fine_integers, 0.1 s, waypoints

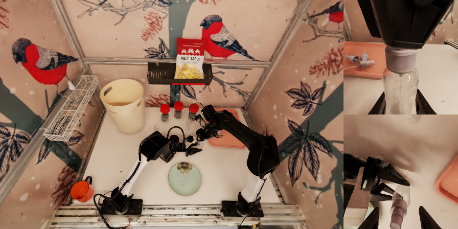R 345 -119 138, 12 21 -97, 48 -87 -13, 53. L 334 -117 46, 6 -100 -5, -100 -6 -1, 36. Camera -153 78 916, 66 -1 -75, 1 -100 3
34467,-11926,13782,-28632,-7130,-2515,5328,33437,-11714,4641,12876,-12159,12378,3559

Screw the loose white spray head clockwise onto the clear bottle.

33671,-12334,13382,-29199,-7915,-1326,4638,33440,-11699,4241,13170,-12076,12305,1390
